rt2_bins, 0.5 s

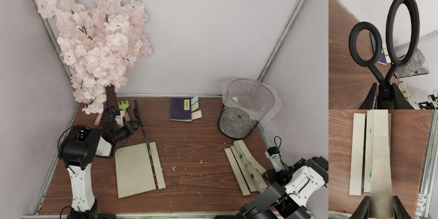R 170 -441 115, 44 10 -89, 22 -98 0, 32. L 449 142 100, 69 -72 -12, -23 -38 90, 22. Camera -148 24 888, 66 -1 -75, 0 -100 2

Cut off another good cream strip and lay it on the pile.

0 123 127 108 128 127 128 255 128 128 128 128 128 128 255
